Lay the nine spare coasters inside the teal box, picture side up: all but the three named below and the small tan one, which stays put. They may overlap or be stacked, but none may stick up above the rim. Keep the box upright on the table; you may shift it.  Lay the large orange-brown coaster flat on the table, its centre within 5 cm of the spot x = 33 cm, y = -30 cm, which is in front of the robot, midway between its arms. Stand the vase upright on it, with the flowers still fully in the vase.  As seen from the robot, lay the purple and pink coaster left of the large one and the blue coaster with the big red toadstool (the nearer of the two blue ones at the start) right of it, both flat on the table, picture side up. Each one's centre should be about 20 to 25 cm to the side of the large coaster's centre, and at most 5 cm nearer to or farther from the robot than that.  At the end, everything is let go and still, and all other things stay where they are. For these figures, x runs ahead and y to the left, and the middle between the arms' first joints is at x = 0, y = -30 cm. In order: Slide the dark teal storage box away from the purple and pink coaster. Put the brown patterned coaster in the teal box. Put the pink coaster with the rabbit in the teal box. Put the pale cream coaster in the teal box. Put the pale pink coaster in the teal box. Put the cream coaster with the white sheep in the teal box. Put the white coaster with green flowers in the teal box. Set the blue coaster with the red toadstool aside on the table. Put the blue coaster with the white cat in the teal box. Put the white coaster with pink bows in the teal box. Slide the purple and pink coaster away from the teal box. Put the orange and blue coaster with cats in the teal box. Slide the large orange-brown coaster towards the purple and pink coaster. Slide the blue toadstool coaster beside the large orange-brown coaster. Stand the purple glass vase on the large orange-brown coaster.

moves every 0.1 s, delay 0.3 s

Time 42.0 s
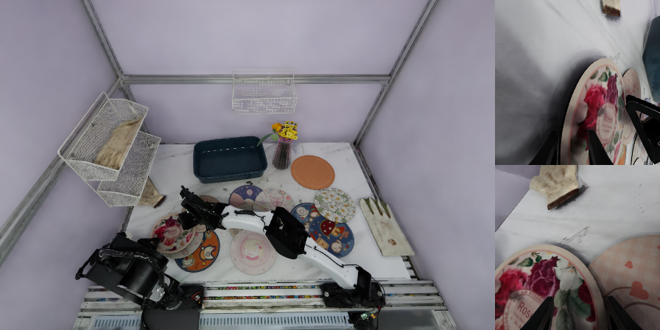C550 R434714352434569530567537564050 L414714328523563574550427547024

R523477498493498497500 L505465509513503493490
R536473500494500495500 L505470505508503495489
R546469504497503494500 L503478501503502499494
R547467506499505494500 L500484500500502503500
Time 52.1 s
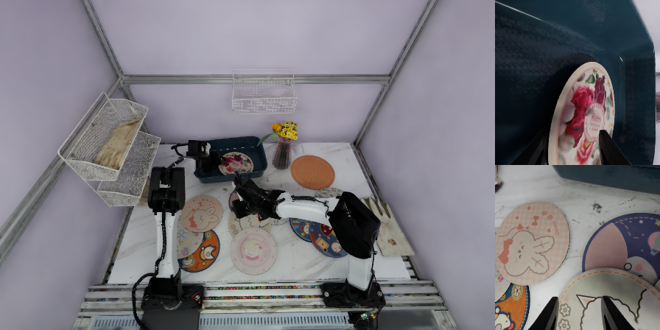C550 R490700357454579540583524550040 L472711426559563551570429506046

L493448496502500504494
L494427495504500500494
L496425497506500498495
L498433499506501497500
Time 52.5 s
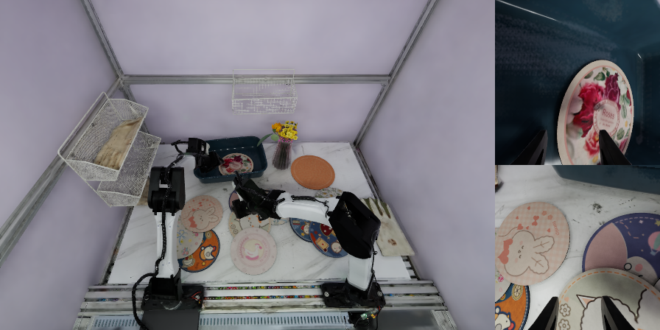C550 R490700357454579540583524550040 L468711424551572547578438508044

L498458499504501497500
L497479499
L496489499
L496488501
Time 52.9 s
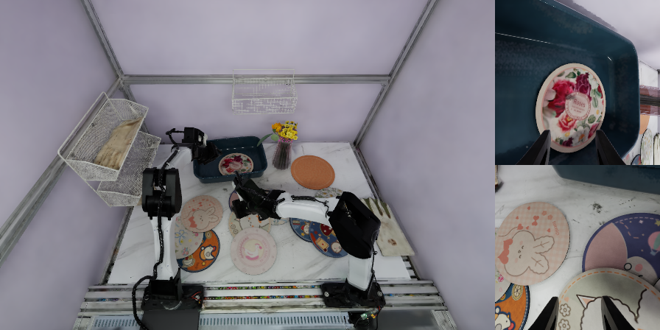C550 R490700357454579540583524550040 L469692423553568550577437504039

L496487503
L496487503
L497487504503499500500
L498487504503499500500
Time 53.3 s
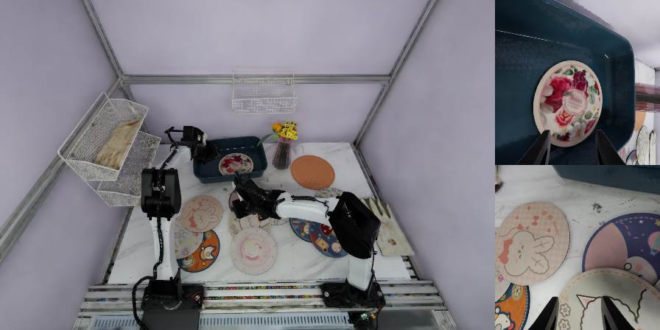C550 R490700357454579540583524550040 L469693422554569548577436505039

L500488503503500500500
L500490502
L500494501
L500498500
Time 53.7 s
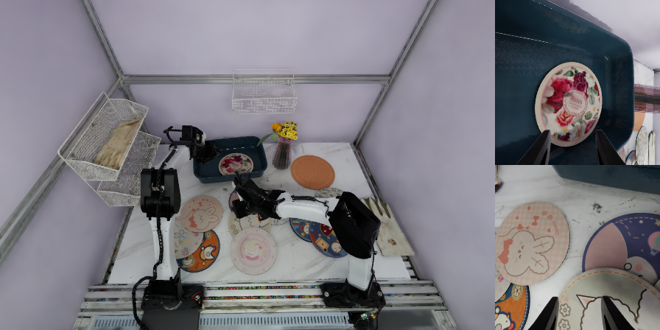C550 R491700357454579540583524550040 L468692422554568549577436505039

hold
L500502500
L500502500
L500502500
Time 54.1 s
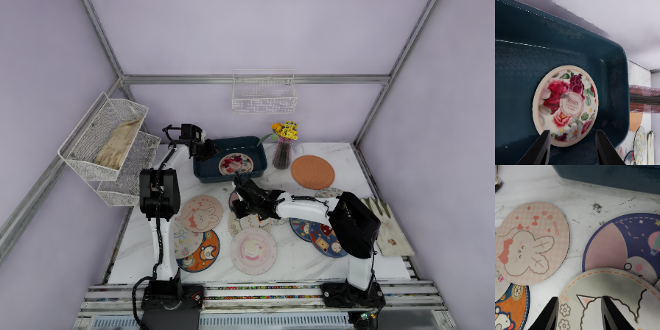C550 R491700357454579540583524550040 L468689423554567550577436504039

hold
L500502500
L500502500
L500502500
hold
R497501502499499499500 L496501490499498502500
R495501504 L492501481498497503500
R491501506497498499500 L487502467497495506500
R487502509496498500500 L482500462498493507500
R485507510495497499500 L479500460498492509500
R491515506495497497500 L483501476500494507500
R492520504494497495500 L483504477500493508506
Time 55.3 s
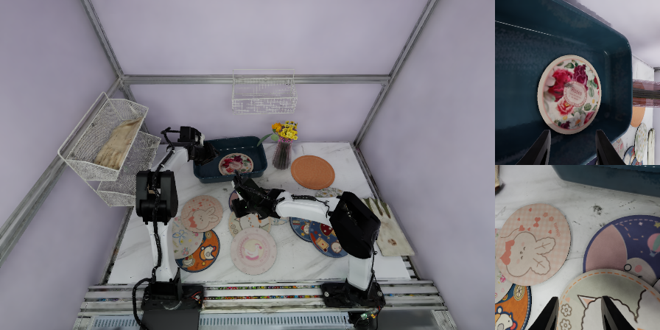C550 R489696358452578540583525550040 L466689413551571549578438508039

R492519504493496495500 L481510472498493508506
R488516508494496496500 L479514460496492509500
R491515506495496497500 L483509472498493507500
R492517505495496496500 L482508473498493508500
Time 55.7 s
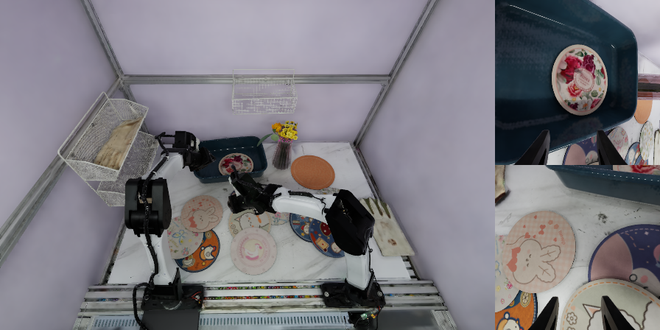C550 R486697360452580537582526550040 L462688404544574551581443513044

R491518504494496496500 L482511470498493508500
R488517507494496496500 L479517460496492509500
R492517505494496497500 L482514470496493507500
R493518504494496496500 L482512473497493508507
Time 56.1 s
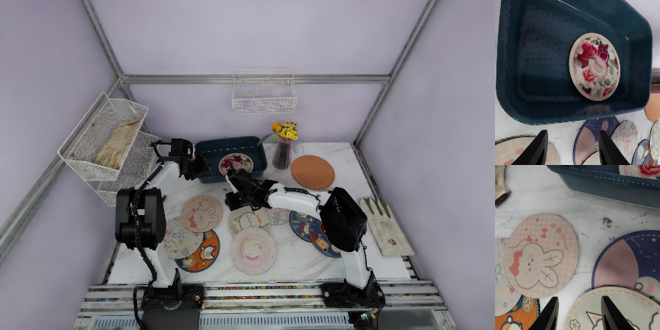C550 R483697363452581534582528551040 L457688394537578551584449518044

R492519504493496496500 L481515469497492508507
R489519506493496496500 L479522457495491509500
R492519504494496496500 L482517469496493507500
R494520503494496496500 L482515472496493507500
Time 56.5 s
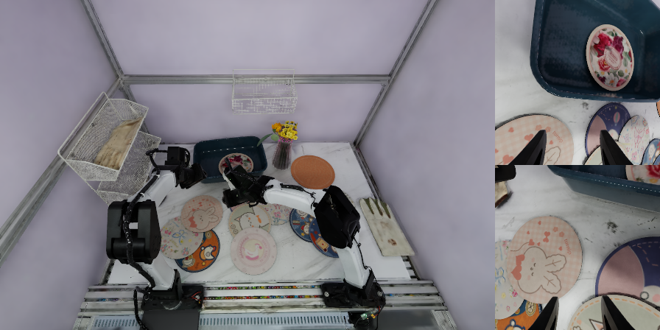C550 R480697365451582530581529551040 L453690384529581552586454523051

R493520503494496496500 L481519469496492508500
R490520505493495496500 L479525457494491509500
R492520504494496496500 L483520468495493507500
R493521503494496496500 L482519470496492507506
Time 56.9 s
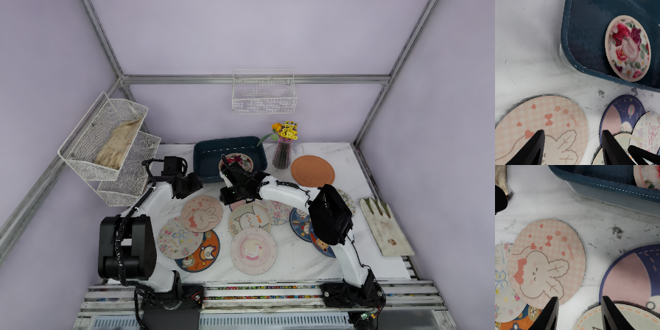C550 R478698367451583527580530551040 L449691375523583552587459528051

R494522502493496496500 L481522468495492508506
R492521504493495496500 L481527460494492508500
R494521503494496496500 L483522468495493507500
R497526501494496496500 L486523475495494506500
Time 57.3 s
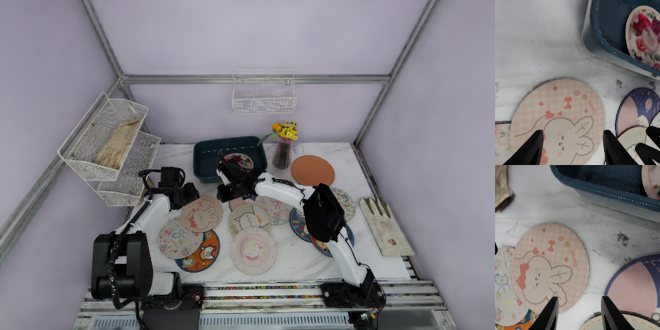C550 R474698369451584524579532552040 L445696364514585551587465534056

R498530498494496496500 L488525480495494505500
R497531499495497496500 L489527481495495505500
R497530500495497496500 L490524485496495504500
R498527500496497497500 L490519489498495504500
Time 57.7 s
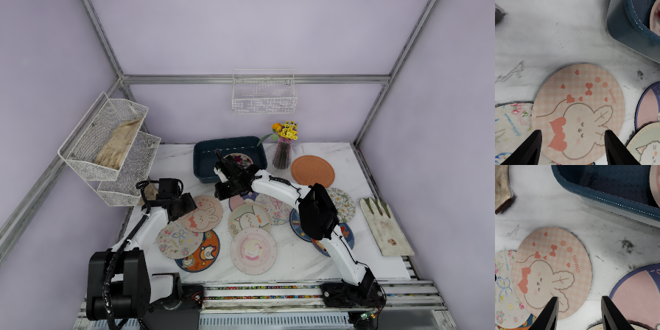C550 R473699371450584521578533553040 L442699357509586550588469537056

R498523500496497498500 L492515492499496504500
R499523500497497498500 L493515493499496503500
R499525500497498498500 L494515495499497502500
R499528500497498498500 L495517496498497502500
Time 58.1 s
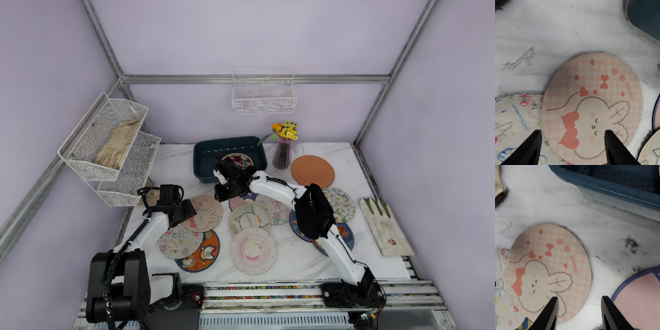C550 R472703371451585519578533553040 L440704353506588547587473540056

R499531500497498498500 L495519495498497502500
R499532499497498497500 L495518495497497502500
R500531498497498497500 L495518494496497502500
R501530498497498497500 L495515494496497502500
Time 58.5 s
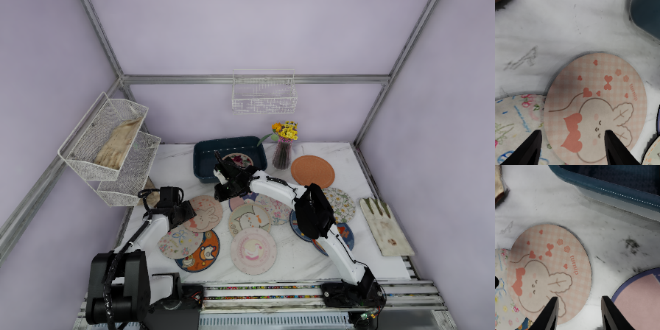C550 R472703371451585519578533553040 L440705353505587549587472540056

R501528498497498497500 L496514493496497502500
R500526498497498497500 L496514493496497502500
R500525499497498497500 L496514493496498502500
R500522498497498497500 L497513493496498501500
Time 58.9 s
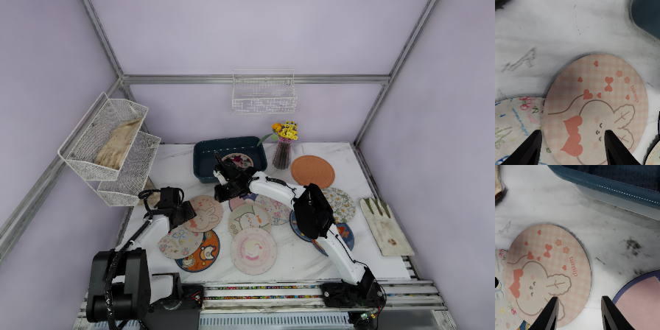C550 R472704371451585519578533553040 L440706353505587549587472540056

R500513499 L498508496
L499503498
R498492502
R498492502
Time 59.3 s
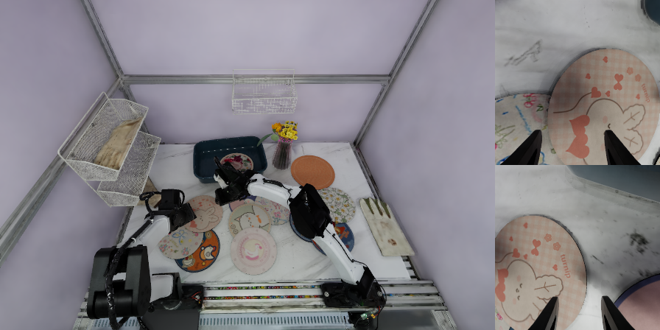C550 R472712370454587516579532553040 L439709351503588546587475542056

R499493502
R501497500
R501498499
R501499499
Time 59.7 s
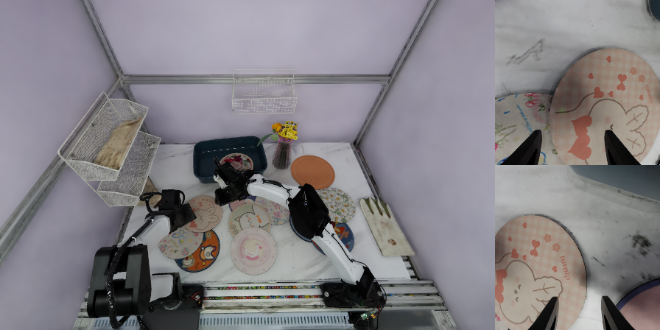C550 R471711371453587516578533554040 L438710351502589546587475543056

R501498499
R500498500
R500498500
R498502500 L500503501500500501508
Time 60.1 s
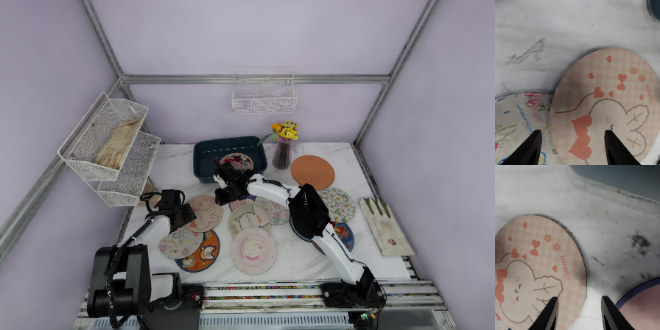C550 R472711371453587515578533553040 L438710351502589546587475543056

R495507500 L499506502499500502508
R493512500 L499510503499500502509
R491518500 L498512504499500503505
R493522501 L499511504
R494524500 L500508504
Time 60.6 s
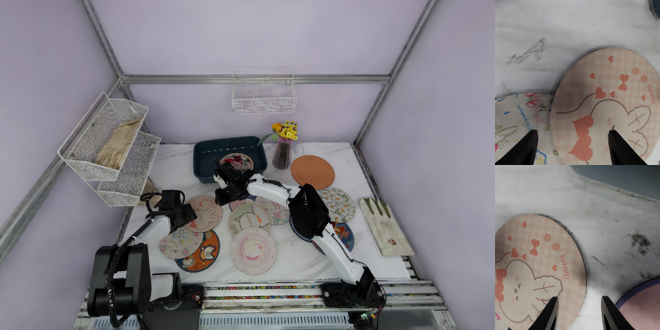C550 R472711371453587515578533553040 L438711351502589546587476544065

R495522499 L501507504
R496521499 L501506504
R497522498 L501506503
R498525496 L502506503
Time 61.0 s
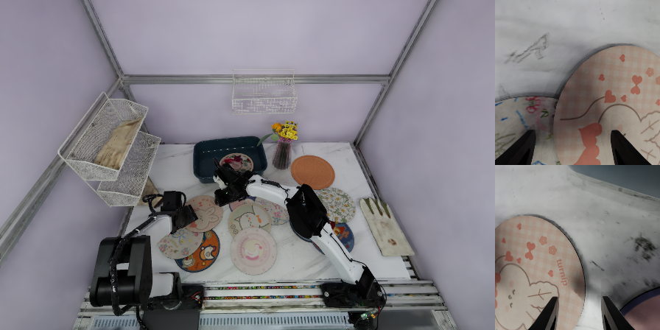C550 R471714372453587516578533553040 L437714351500590544587478545068

R497525494 L503506501
R496524492 L505506501
R492521489 L507506501
R488516488 L510505501
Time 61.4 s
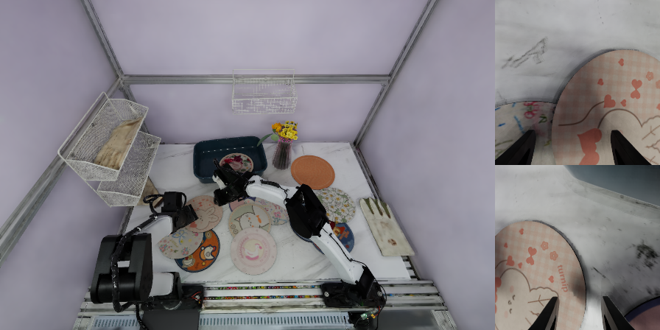C550 R470715373451586517577533554040 L437715353499588547587478544068

R485512488 L511504502
R485511489 L513503503498502498500
R489511491 L514501504498502497500
R493510492499502498500 L515499504498502496500
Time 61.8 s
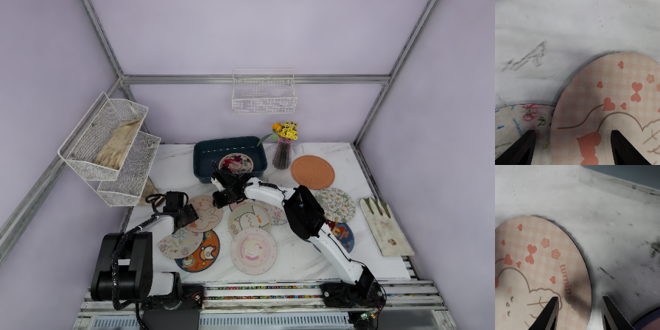C550 R467717370451586516577533555040 L437715353496588547587480545068

R496511494498502498500 L514496503498502495500
R496511493 L513492503498503495500
R495511493 L512489503499503495500
R494511492 L511487504501503495500
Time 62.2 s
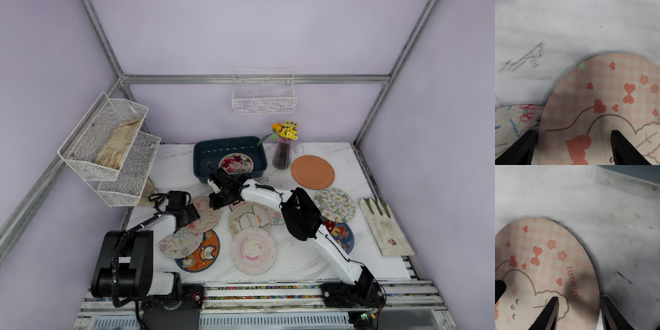C550 R465716369452586517577532554040 L438715354495589546587482546068

R494510492498501501500 L507486504505503489487
R493509492497501502500 L503485504508503483487
R492508490496500504506 L502485504512504477479
R492507490495499505506 L504488503513506475486
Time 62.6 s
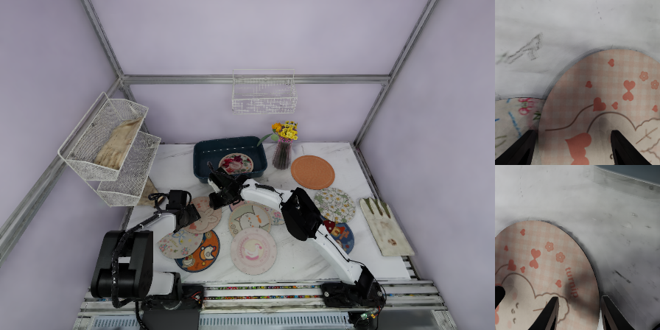C550 R465716370453586517578532554040 L439715352496590543587481546066

R494506492495499505507 L509487504514508474486
R496507492494499505500 L512485508516510473493
R498507492495499504500 L516482510517511473493
R499508492495499503500 L519481511517512473500
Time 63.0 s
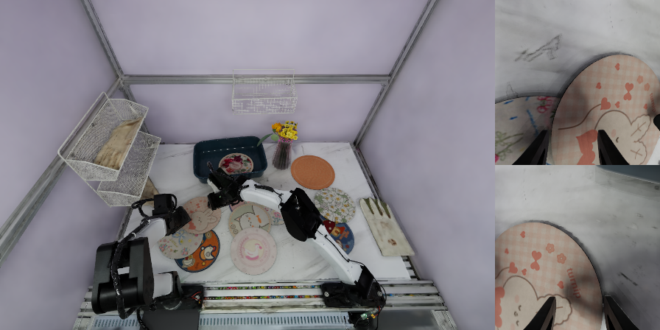C550 R463716369450585517578535552047 L434714350513586549578460549040

R500508491495498502500 L523483512516512474493
R501508490496498501500 L526484513516512475495
R500508489496498501500 L530483513517512475493
R499508487496498500500 L533481514518512475495
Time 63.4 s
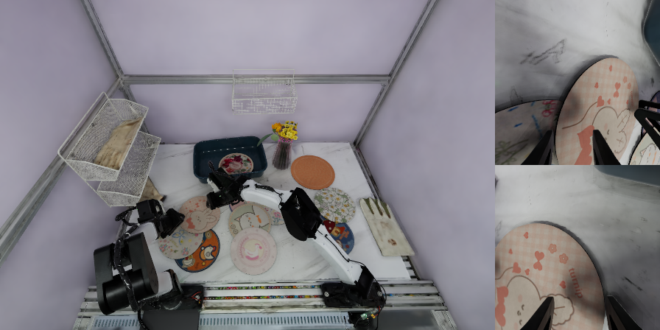C550 R463716370448584516577538551049 L432713351529576557566441545031

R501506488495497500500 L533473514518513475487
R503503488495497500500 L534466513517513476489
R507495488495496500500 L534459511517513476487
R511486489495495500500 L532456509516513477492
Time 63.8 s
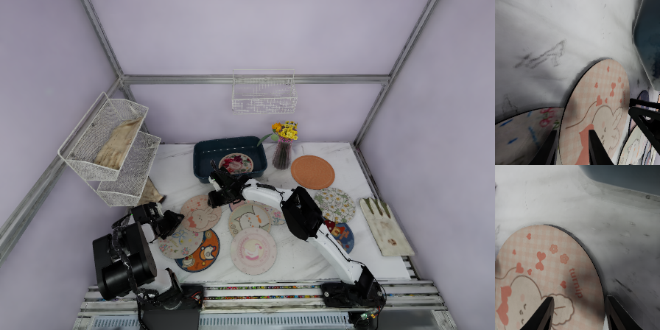C550 R464716372447583518577539550050 L433714352537569562559431542023

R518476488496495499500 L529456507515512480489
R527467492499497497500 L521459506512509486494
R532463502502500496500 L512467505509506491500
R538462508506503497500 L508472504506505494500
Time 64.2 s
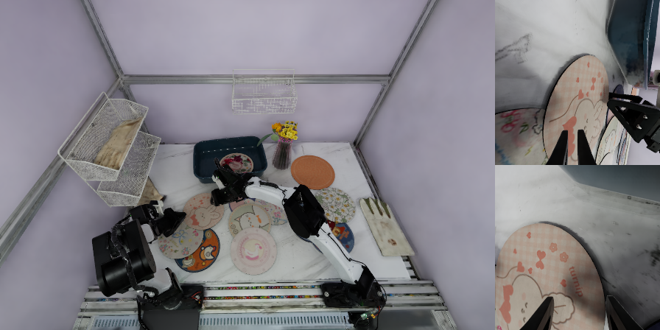C550 R467716371446583513576542549050 L439708354552554566547417531000

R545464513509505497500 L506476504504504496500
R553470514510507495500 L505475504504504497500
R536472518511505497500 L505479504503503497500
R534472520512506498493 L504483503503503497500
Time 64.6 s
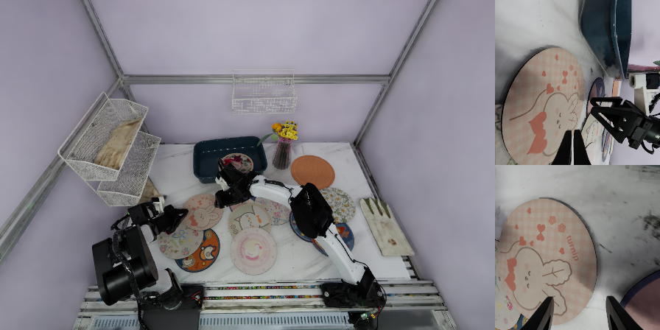C550 R477711366450586509578540548050 L441702355557548567543413526000

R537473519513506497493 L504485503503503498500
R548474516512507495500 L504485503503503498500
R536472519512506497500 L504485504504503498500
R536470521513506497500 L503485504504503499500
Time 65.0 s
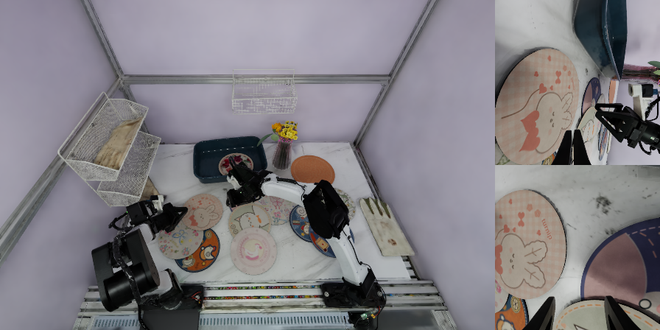C550 R488710365454588513582536545043 L441700355557548567542413526000

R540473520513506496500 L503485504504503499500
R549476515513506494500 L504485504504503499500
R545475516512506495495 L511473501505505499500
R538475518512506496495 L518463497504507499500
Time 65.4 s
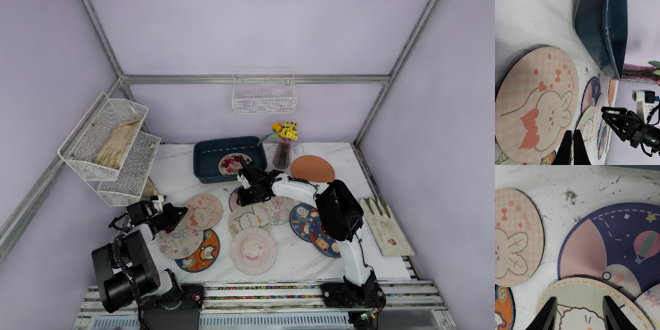C550 R498707366458589518585532543043 L441699354557548567542413527000

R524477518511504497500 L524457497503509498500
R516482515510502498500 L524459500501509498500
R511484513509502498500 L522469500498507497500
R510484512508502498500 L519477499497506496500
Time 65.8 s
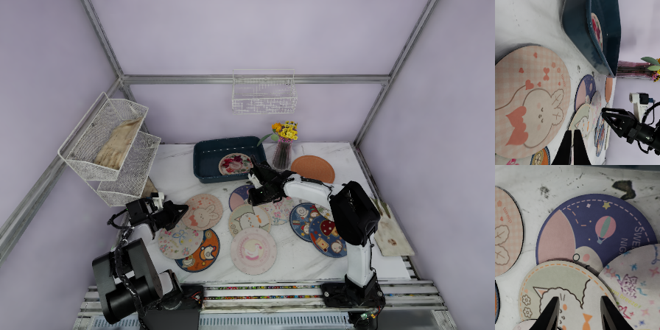C550 R509704367462590523588527540039 L444690355559546567544413520000

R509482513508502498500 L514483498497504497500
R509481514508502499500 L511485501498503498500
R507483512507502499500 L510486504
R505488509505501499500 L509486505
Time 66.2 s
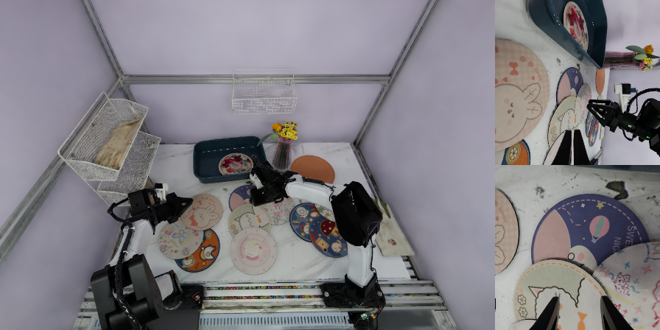C550 R510704367463590524588526540039 L450682355564545562544412518000

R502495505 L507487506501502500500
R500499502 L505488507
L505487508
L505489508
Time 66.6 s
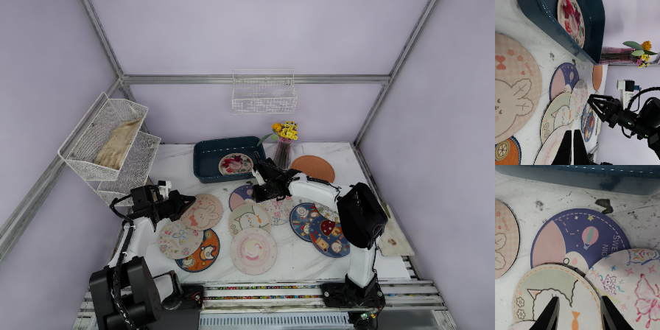C550 R512700370464588530589522541039 L453680356566545560543412519000

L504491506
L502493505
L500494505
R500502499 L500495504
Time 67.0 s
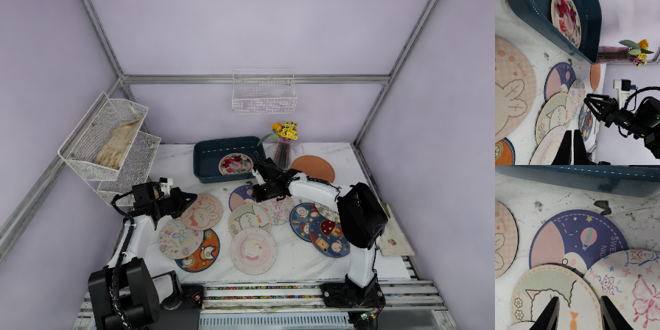C550 R512700370464588531589522541039 L454678357567545559543412518000

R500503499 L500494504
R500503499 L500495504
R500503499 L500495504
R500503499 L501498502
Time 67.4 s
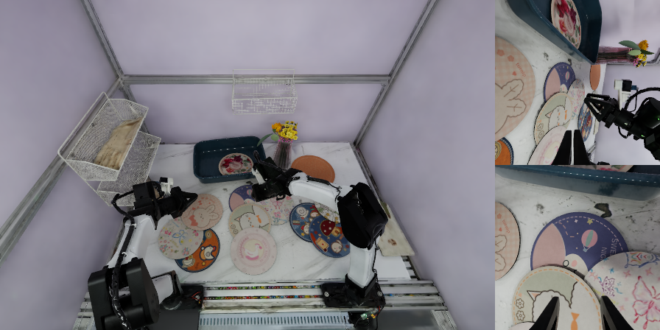C550 R511699370464588531589522541039 L454677357567545559543412519000

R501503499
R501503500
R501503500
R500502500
